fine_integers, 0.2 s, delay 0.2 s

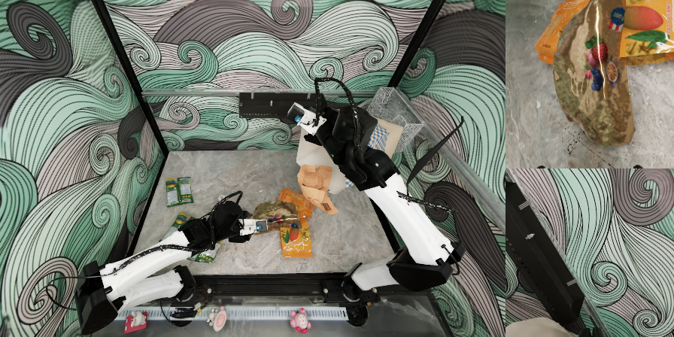R 362 -117 546, 98 19 -3, 12 -47 87, 3. L 188 66 186, 48 -57 -66, -84 -9 -53, 49. Camera -153 60 887, 65 0 -76, 0 -100 0
36176,-11703,54648,15463,11241,16784,343,18836,6601,18646,19062,-20971,12767,4923

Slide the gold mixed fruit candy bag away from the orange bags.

36176,-11704,54651,15463,11241,16785,0,18731,5191,17892,19225,-20813,12868,5008
